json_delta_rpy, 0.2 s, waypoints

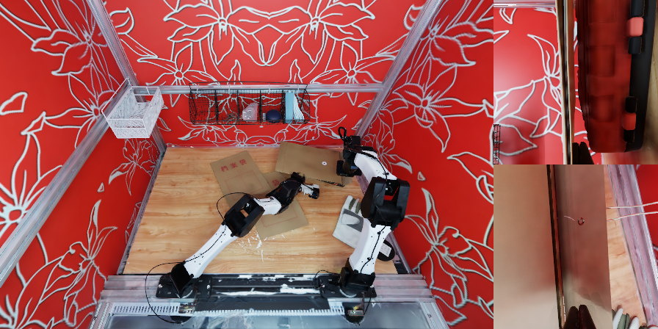R 458 -417 105, 27 -28 -92, -31 -93 19, 0. L 493 -218 73, 82 -56 -4, -3 3 -100, 2. Camera -130 65 881, 65 0 -76, 0 -100 -1

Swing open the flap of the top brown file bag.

{"right": {"position": {"x": -4.6, "y": -19.3, "z": 0.7}, "rotation": {"roll": -0.6, "pitch": -0.6, "yaw": 1.1}}, "left": {"position": {"x": 1.2, "y": 1.1, "z": 3.3}, "rotation": {"roll": -0.2, "pitch": -0.4, "yaw": 0.3}, "grip": 0.00}}
